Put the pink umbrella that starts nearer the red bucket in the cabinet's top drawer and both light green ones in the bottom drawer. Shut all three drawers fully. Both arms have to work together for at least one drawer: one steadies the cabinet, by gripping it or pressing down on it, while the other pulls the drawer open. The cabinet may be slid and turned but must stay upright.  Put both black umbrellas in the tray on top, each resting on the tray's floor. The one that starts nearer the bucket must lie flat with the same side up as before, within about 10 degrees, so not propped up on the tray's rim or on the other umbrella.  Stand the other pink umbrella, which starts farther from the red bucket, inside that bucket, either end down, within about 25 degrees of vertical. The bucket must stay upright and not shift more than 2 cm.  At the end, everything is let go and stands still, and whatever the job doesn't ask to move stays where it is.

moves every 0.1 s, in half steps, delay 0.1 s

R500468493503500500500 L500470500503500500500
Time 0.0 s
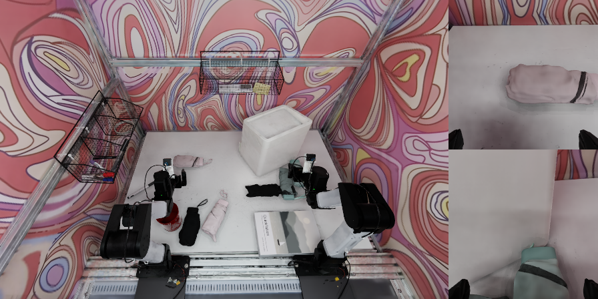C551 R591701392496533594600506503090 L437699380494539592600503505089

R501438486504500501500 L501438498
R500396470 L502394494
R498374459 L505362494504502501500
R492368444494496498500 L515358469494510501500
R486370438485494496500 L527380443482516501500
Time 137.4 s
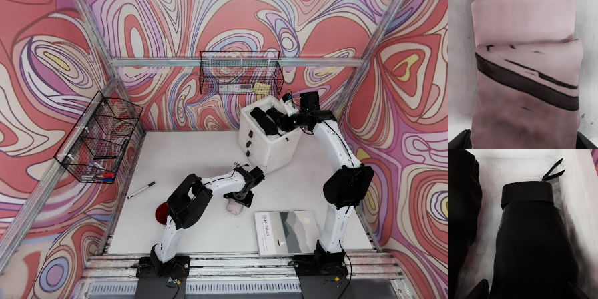C551 R565656422469567568589496545059 L513719351491598516593514467075

R518356446526500512500 L499344502510502490500
R504368421513510512512 L467344481523506482500
R497396400493522510512 L432366457534512478500
R475458382464536505524 L390398431549518471500
R455504369443546503518 L383412433563524459500
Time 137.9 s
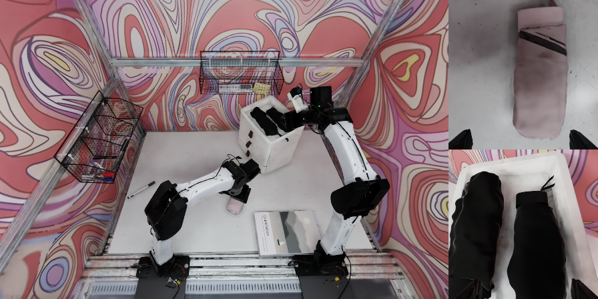C551 R565640410470564571591498540075 L506698346500597526593509465075

R444532357442546504510 L404400451569526454500
R447546356448548503500 L429378475570526452500
R444570374455546504500 L460344500561522461500
R438572389465544504500 L469334502550518470500
R426586408469542502500 L482328504536516482500
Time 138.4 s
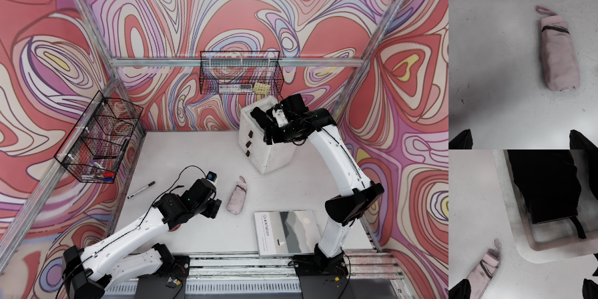C551 R546652381483587546598508520088 L484675334530575559589500455075

R416600425470542500500 L489320502528516486500
R414604434470544500500 L492312497525516486500
R417610441466546499500 L491314488524516485500
R424620448458550499500 L494318481524518485500
R429626452454554498500 L495320476525518483500
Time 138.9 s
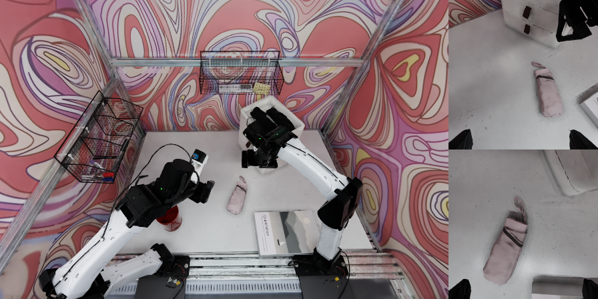C551 R529672366492596528600508503088 L481642336539561569587500450075

R439620462453552500500 L495320474528520483500
R444610468453550500500 L495320474528518483500
R455576479462542504500 L496334475525518483500
R465550484471536506500 L499348474524518485500
R481518486482524504500 L499390477518516489500
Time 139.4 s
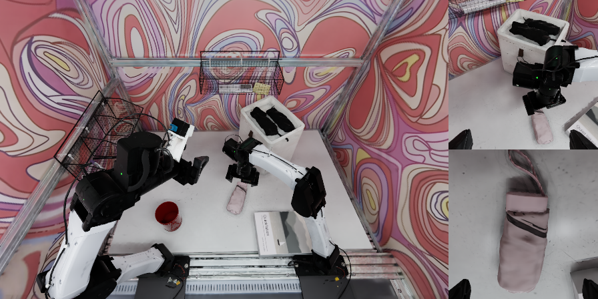C551 R518697360499600500597501476088 L480604334550542576583500445075

R489500492490516503500 L501418476513514492500
R495492496496510502500 L501458478508512496500
R498492496497506500500 L500474480505510496500
R500494497 L501490486504508498500
R501494498 L502486487505508496500
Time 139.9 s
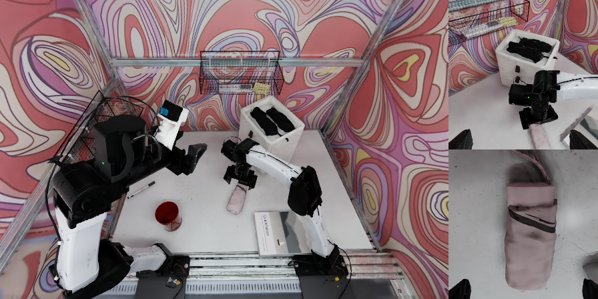C551 R516699359497600495595501469088 L480594334554538575581500442075

R500496500 L502480487506506495500
L502480487506506495500
L501480488506504495500
L500482490506504495500
L500484493505502496500
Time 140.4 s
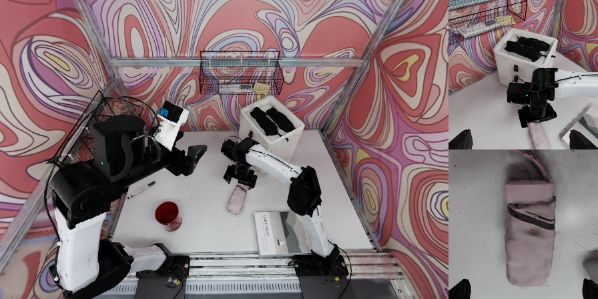C551 R516699359498600494595500468088 L480593333555537575580500440075

L501488496505502496500
L503490500
L503496502
L504500505
L504502505
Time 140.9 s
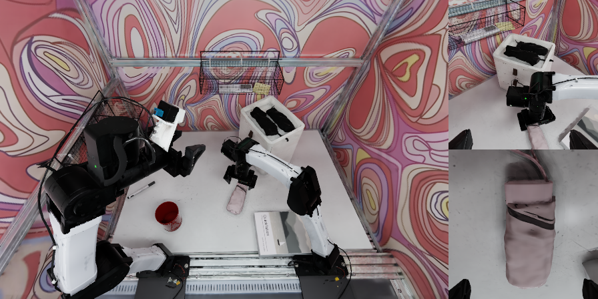C551 R516699359498600494595500468088 L479591332557534575580500440075

L504504505
L502504504
hold
hold
hold
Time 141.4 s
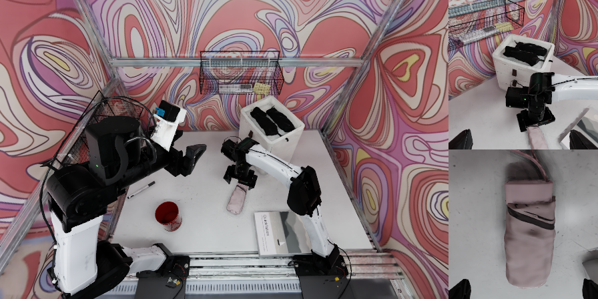C551 R516699359498600494595500468088 L480591332557534575579500439075

R502518507500502500500
R506536512
R508564516500504500500
R513586520
R511590523
R504586525
R499572522504500505500
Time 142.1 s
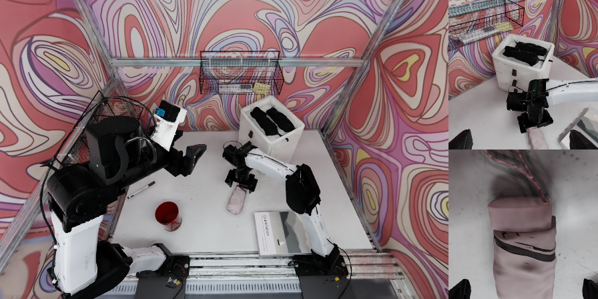C551 R518712361499600492594498465088 L480591332557534575579500439075

R497562518505498506500
R498540513504498505500
R497522510
R498512506503498502486
R500508503502498501486
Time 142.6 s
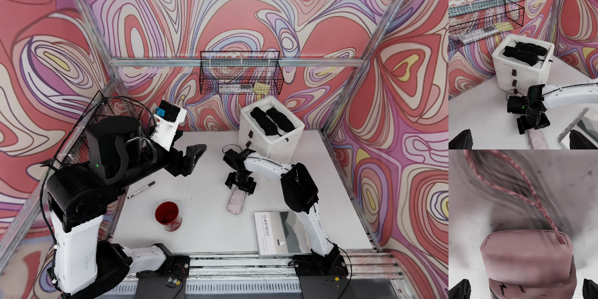C551 R517719363497600494594500465083 L480591332557534575579500439075

R503508502500498500492
R506508499
R506508499
R506508499
R503504500500500500485
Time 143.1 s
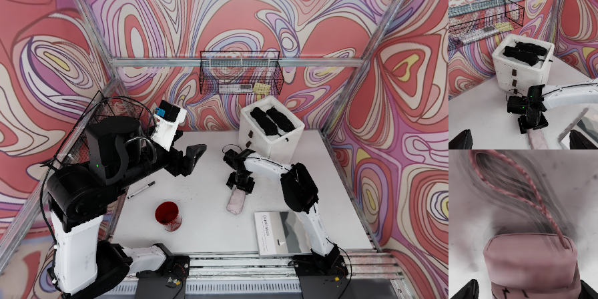C551 R518720363497600494594501466075 L480591332557534575579500439075

R503502500500500500485
R501500498500500500492
hold
hold
hold
R500498500500500500460
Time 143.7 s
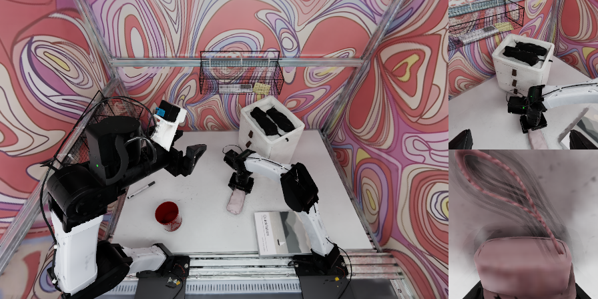C551 R518720363497600494594500466061 L480591332557534575579500439075

R500498500500500500460
R500498500500500500460
R500498500500500500460
R500498500500500500460
R500498500500500500460
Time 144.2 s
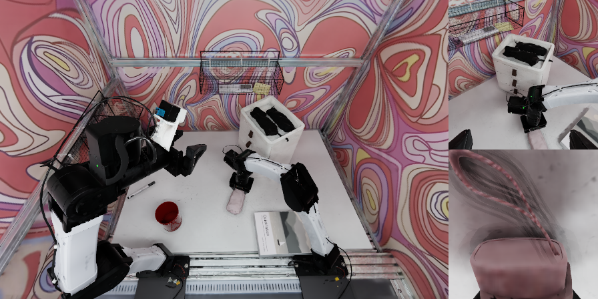C551 R518720363497600494594501466048 L480591332557534575579500439075

R498458503505500504490
R495416504508500506490
R496378502507498508490
R497342500508498509490
R494336488510482517490
R500350470509466522490
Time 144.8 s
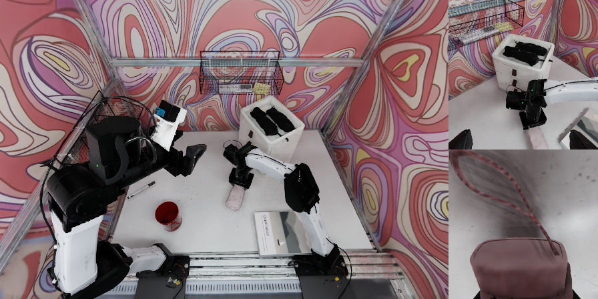C551 R516706365494600497594505467048 L480591332557534575579500439075

R499382452509444529490
R490404443510428537490
R481420439513416542490
R469424445516410549490
R461420451524408555490
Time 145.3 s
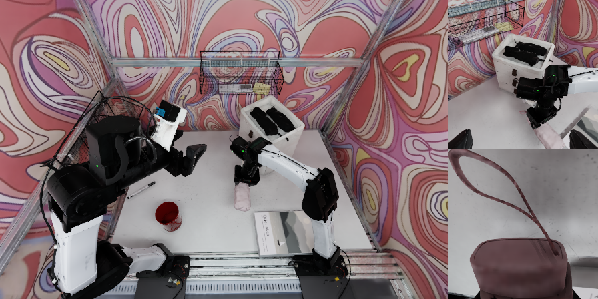C551 R518692356481598496598519501048 L480591332557534575579500439075

R459418455527408557490
R459416452532410558490
R456412452535410561490
R457414451539410561490
R457414451542412564490
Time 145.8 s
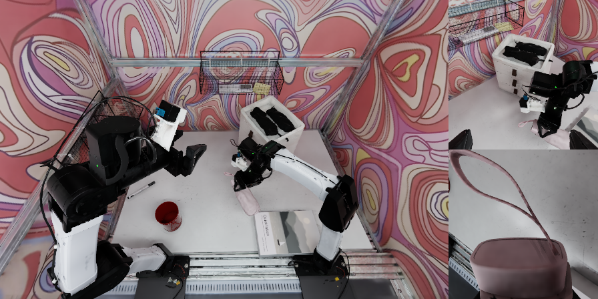C551 R514683347459591491576539552048 L480591332557534575579500439075

R458414449545414563490
R458410449548414566490
R460408450553416567490
R458408449554418568490
R459408445556420569490
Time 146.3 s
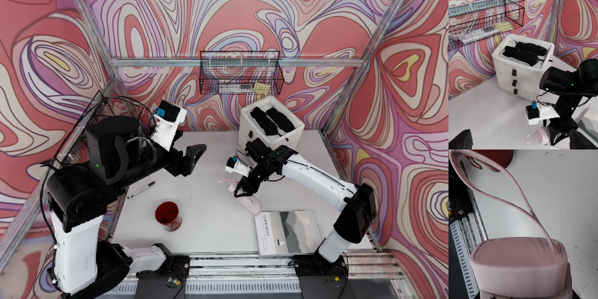C551 R510674338439578485525537590048 L480591332557534575579500439075

R457406443558420570490
R460410446554426568490
R464412451551432565490
R468428459540444554490
R471440466531454545490
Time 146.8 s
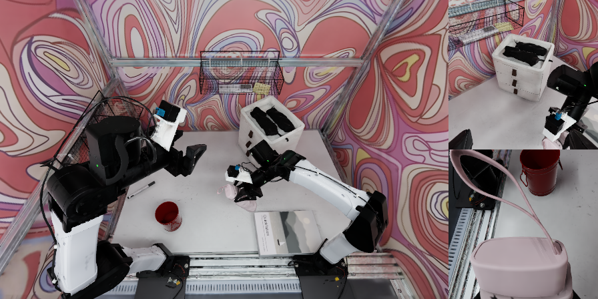C551 R506666331427564478483514597048 L480591332557534575579500439075

R475454474519466534490
R480462480513478527490
R484466485506484522490
R484468485504488518490
R485470486502490517490
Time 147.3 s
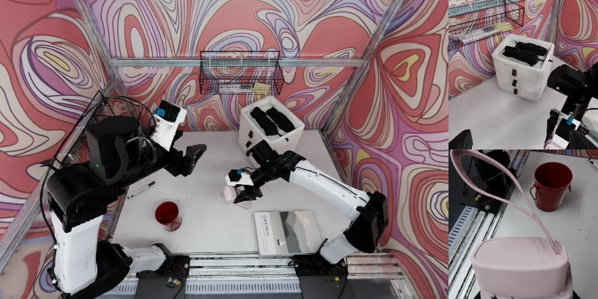C551 R505664329424560473469503595048 L480591332557534575579500439075

R485470486501490516490
R485470486501492516490
R487472488501492516490
R490478493502496511490
R495484496501498508490
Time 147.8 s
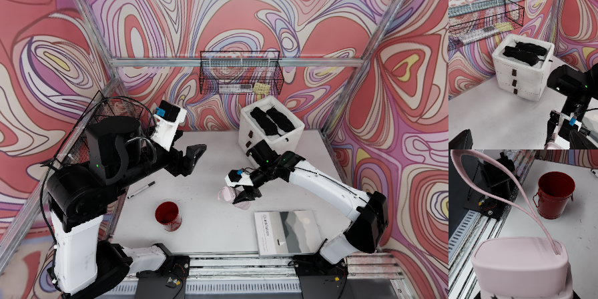C551 R503662327422555470465501594048 L480591332557534575579500439075

R498488499
R501492498
R504494498
R504496498
R503498500
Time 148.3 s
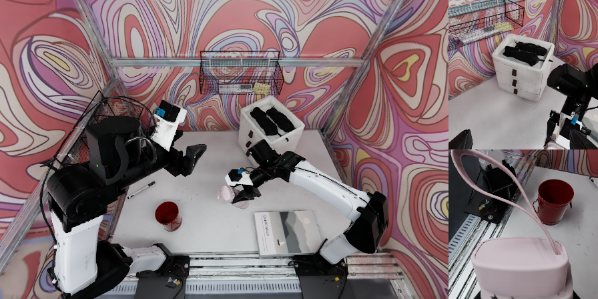C551 R502660327421554470464499593048 L480591332557534575579500439075

hold
R502504501
R502506501
R502504501
R502504501
hold
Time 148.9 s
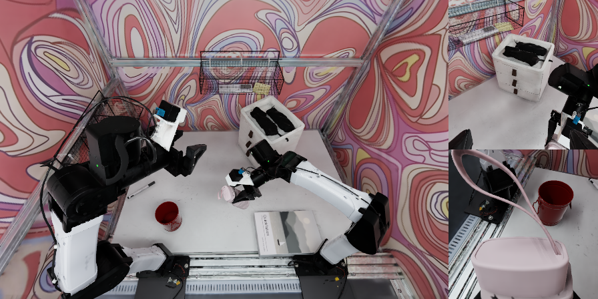C551 R503660327421553470464499593048 L480591332557534575579500439075

hold
R477498501498502503490
R454494501494504508490
R411486499491508518490
R377482501487512528490
R345474504485518536490
R326460510485522544490
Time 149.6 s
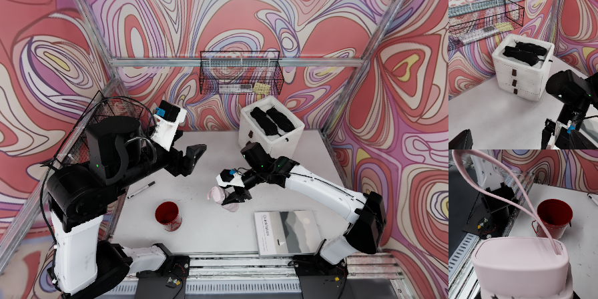C551 R491658324416545469466501594047 L480591332557534575579500439075

R320446518487526550490
R321434524490530554490
R344434529494528548490
R366428533499526544490
R392434532503522537490
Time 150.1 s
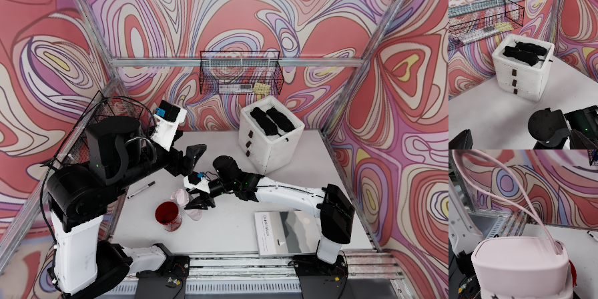C551 R459657321407524473474507596047 L480591332557534575579500439075

R406450530505518531490
R414470526506516522490
R415488521505514516490
R423494520506512512490
R433494520506512512490
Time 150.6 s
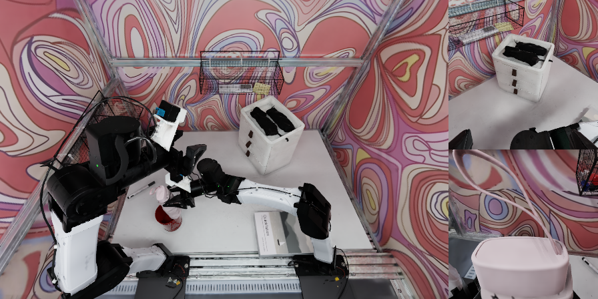C551 R444655322404516476477506597047 L480591332557534575579500439075

R447488521506512512490
R457486521506512512490
R471466519508510513490
R482450514510510517490
R484480515508510513490
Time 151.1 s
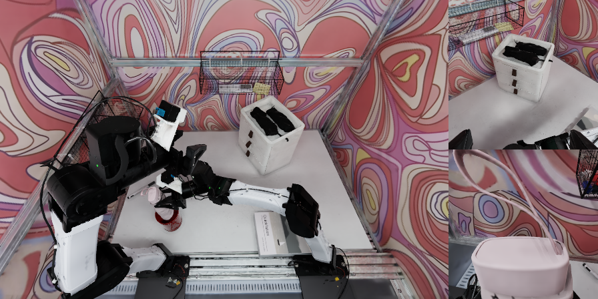C551 R439656322404515477478505597047 L480591332557534575579500439075

R482516517507510510490
R482538517506508509490
R482560517505508506490
R482570517505508506490
R485566516504508508490
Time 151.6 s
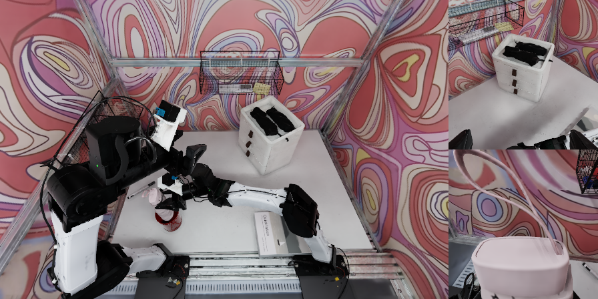C551 R438663322404516477478505597047 L480591332557534575579500439075

R485556516507508510490
R485546516508508513490
R486552515508508513490
R488564516508508513490
R488574516507508510490
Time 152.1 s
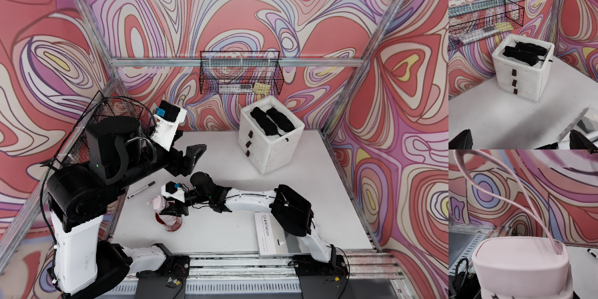C551 R438676322404516477478505597047 L480591332557534575579500439075

R488578516507508510490
R488562516506508512490
R489546514508508513490
R491504516508508516490
R492474514510508517490
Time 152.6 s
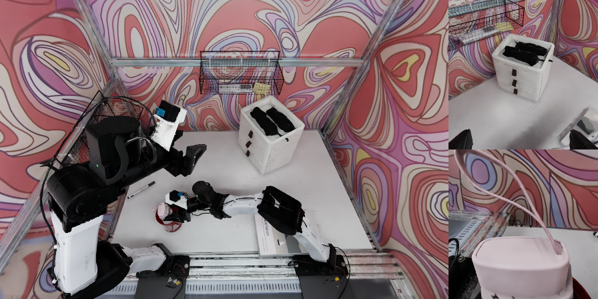C551 R438689322404515477478505597047 L480591332557534575579500439075

R492476514508508513530
R492478514508508513530
R492480514506508512525
R495488514504508508500
R495494514504508505500
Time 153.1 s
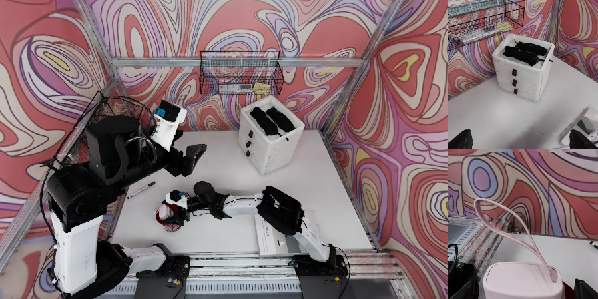C551 R438686322403511477478502597075 L480591332557534575579500439075

R495498514503508502500
R496500512503508502500
R497504510502508501500
R497504508
R498506503
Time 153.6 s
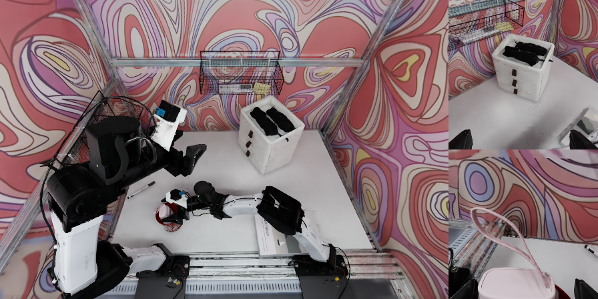C551 R437685324402509481481500598075 L480591332557534575579500439075

R500508500
R501508498
R500508497
R500508497
R500508497
R500508497
R501508498
R501508498
R501508498
R528476503500498503500
R557444507504498508500
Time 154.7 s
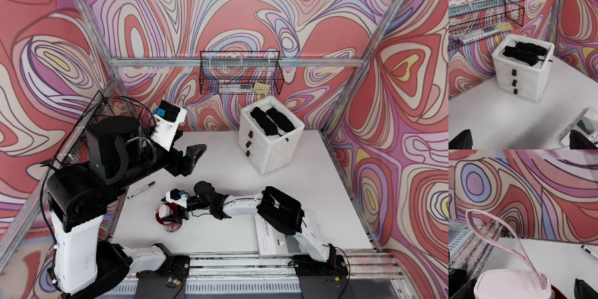C551 R437685324402510482481500598075 L480591332557534575579500439075

R594428517504500508510
R615398526509500514510
R603394532511500518509
R584416525511498516500
R544470511505494506500
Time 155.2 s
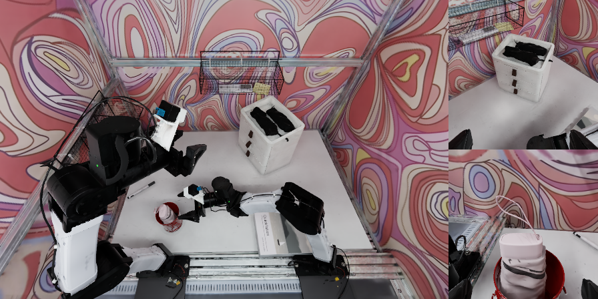C551 R457678328402509484484500599088 L480591332557534575579500439075

R522512501501494498500
R507514498
R503508500
R502506501
R502506501
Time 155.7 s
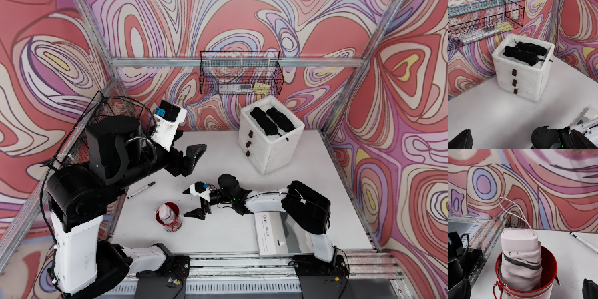C551 R459679328402510482482501598088 L480591332557534575579500439075

R502506501
R502506501
R502504501
hold
hold
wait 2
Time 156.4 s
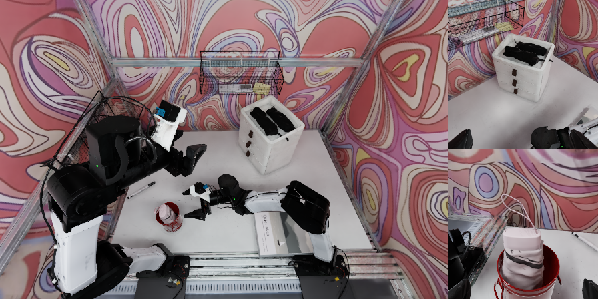C551 R459679327402510481481500598088 L480591332557534575579500439075

hold
hold
hold
hold
hold
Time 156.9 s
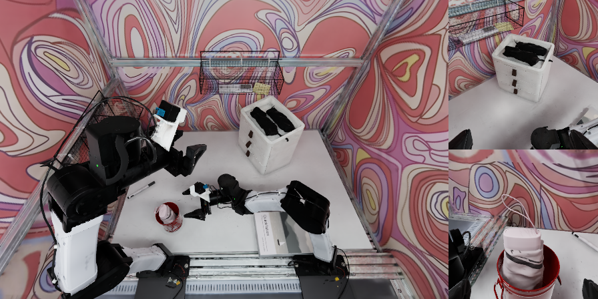C551 R459679327402510481481500598088 L480591332557534575579500439075

hold
hold
hold
hold
hold
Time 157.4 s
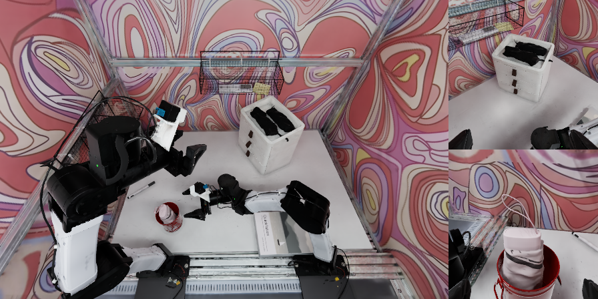C551 R459679327402510481481500598088 L480591332557534575579500439075

done
